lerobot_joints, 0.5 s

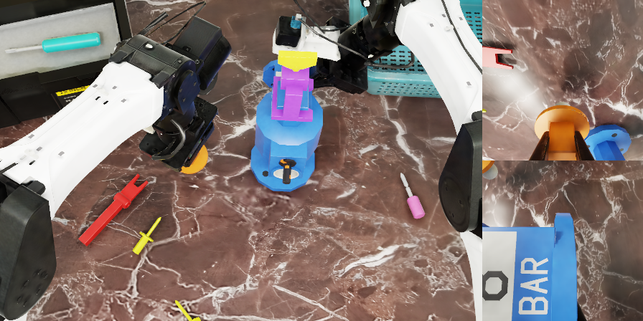R joints 13 140 130 -69 -31 -70, 479 -98 92, 2 55 -84, 100 -6 -2, 9. L joints -31 121 101 -64 -1 -90, 370 86 79, 8 -3 -100, 85 -51 8, 22. Camera 7 -2 857, 41 1 -91, 0 -100 -1
{"right_j1.pos": 13.1, "right_j2.pos": 140.4, "right_j3.pos": 130.4, "right_j4.pos": -69.5, "right_j5.pos": -31.4, "right_j6.pos": -70.3, "right_grip.pos": 10, "left_j1.pos": -31.3, "left_j2.pos": 121.2, "left_j3.pos": 100.7, "left_j4.pos": -64.3, "left_j5.pos": -1.3, "left_j6.pos": -90.4, "left_grip.pos": 23}

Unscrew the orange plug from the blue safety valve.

{"right_j1.pos": 13.1, "right_j2.pos": 140.3, "right_j3.pos": 130.3, "right_j4.pos": -69.4, "right_j5.pos": -31.4, "right_j6.pos": -70.3, "right_grip.pos": 0, "left_j1.pos": -31.2, "left_j2.pos": 123.6, "left_j3.pos": 99.0, "left_j4.pos": -64.7, "left_j5.pos": -0.5, "left_j6.pos": -90.5, "left_grip.pos": 0}
